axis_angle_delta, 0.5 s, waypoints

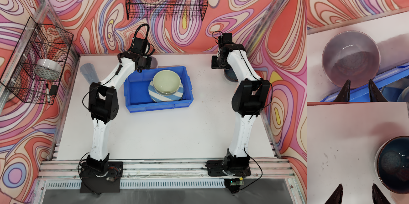R 536 -323 121, 40 -17 -90, -15 -98 12, 42. L 553 97 140, 60 -18 -78, -26 -97 2, 28. Camera -113 47 896, 48 1 -88, -1 -100 -1

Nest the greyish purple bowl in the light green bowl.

right position: 0.0 0.0 0.0; gripper: 4.2
left position: 7.5 6.9 -2.2; rotation: -0.22 0.09 0.97 8.4; gripper: 3.0
